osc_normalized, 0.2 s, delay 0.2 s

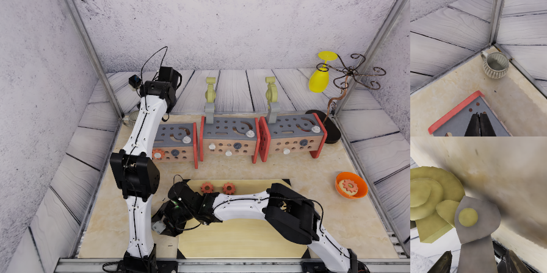R 139 283 53, -16 81 -57, -48 -56 -67, 54. L 500 348 280, 46 64 -62, 81 -58 0, 0. Camera -125 94 848, 65 2 -76, 1 -100 -2

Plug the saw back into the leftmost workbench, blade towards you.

[0.000, 0.000, 0.000, 0.004, 0.001, -0.002, 0.58, 0.001, 0.041, -0.022, -0.026, 0.013, -0.025, 0.41]
